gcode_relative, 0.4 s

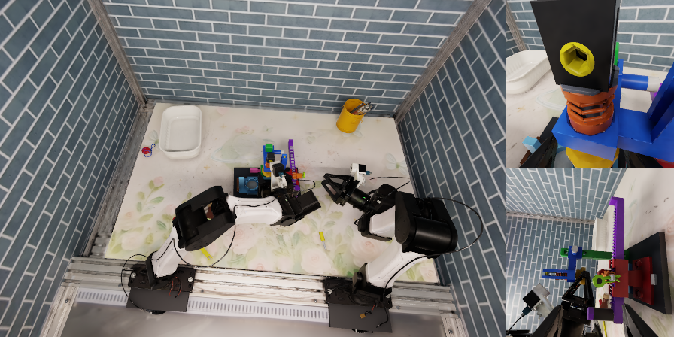R 328 -204 131, 55 84 -4, 9 -10 -99, 54. L 337 -8 130, 91 35 -22, 35 -94 -3, 64. Camera -107 35 911, 51 2 -86, 7 -100 2

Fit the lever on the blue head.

T1 G91 G1 X0.0 Y0.0 Z0.0 A0.0 B0.0 C0.0 S55.0
T2 G91 G1 X-25.9 Y-7.0 Z4.6 A-0.2 B1.1 C0.2 S64.1
